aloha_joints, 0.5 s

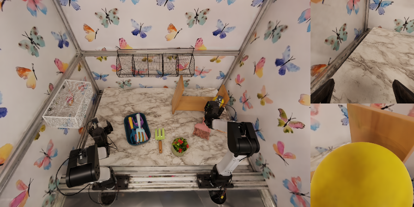R joints -1 102 48 33 33 10, 462 -404 144, 76 -56 -31, -59 -81 1, 71. L joints 14 81 12 52 -10 -5, 328 414 112, 87 40 -29, 42 -91 2, 93. Camera -110 51 902, 62 -1 -79, -1 -100 0
[0.247, 1.411, 0.205, 0.910, -0.171, -0.091, 1.00, -0.014, 1.779, 0.845, 0.576, 0.582, 0.182, 0.76]

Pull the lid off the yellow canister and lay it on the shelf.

[0.114, 1.213, 0.336, 0.582, -0.015, -0.043, 1.00, -0.141, 1.488, 0.711, 0.471, 0.219, 0.049, 0.32]
